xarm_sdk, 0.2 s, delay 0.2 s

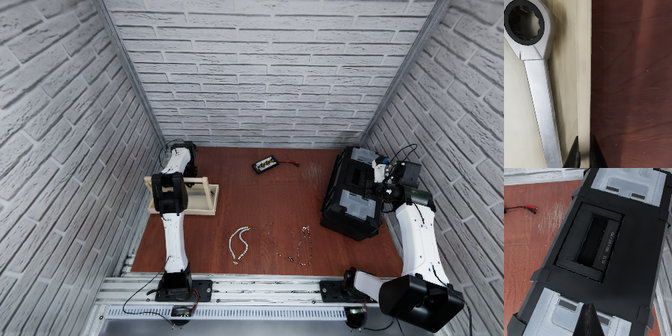R 312 -385 248, 66 -5 -75, -9 -100 -1, 0. L 454 368 39, -6 15 -99, 100 -2 -7, 8. Camera -119 65 891, 63 -1 -78, 0 -100 1
right.set_servo_cartesian([311.8, -384.7, 248.0, -179.6, -41.2, -5.3])
right.set_gripper_position(0)
left.set_servo_cartesian([454.3, 368.5, 38.9, -176.0, -8.7, 88.3])
left.set_gripper_position(70)

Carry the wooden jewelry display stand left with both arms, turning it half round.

right.set_servo_cartesian([311.8, -384.7, 248.0, -179.8, -41.2, -5.1])
left.set_servo_cartesian([453.7, 381.1, 37.2, -177.3, -11.3, 89.1])
left.set_gripper_position(0)
